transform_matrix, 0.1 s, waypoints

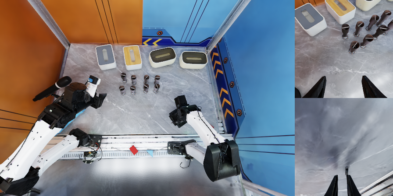R 171 -236 28, -3 10 -99, -79 -62 -4, 16. L 242 206 215, 66 -24 -71, -34 -94 1, 60. Camera 15 -35 849, 34 -2 -94, 9 -99 5
right matrix: 0.617 -0.786 -0.034 0.171 -0.780 -0.617 0.102 -0.236 -0.101 -0.036 -0.994 0.028; gripper: 0.016
left matrix: 0.667 -0.338 0.664 0.242 -0.235 -0.941 -0.243 0.206 0.707 0.006 -0.707 0.215; gripper: 0.060

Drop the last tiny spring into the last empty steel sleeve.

right matrix: 0.615 -0.787 -0.061 0.164 -0.782 -0.618 0.086 -0.238 -0.106 -0.005 -0.994 0.028
left matrix: 0.674 -0.333 0.660 0.242 -0.232 -0.943 -0.238 0.207 0.701 0.007 -0.713 0.215
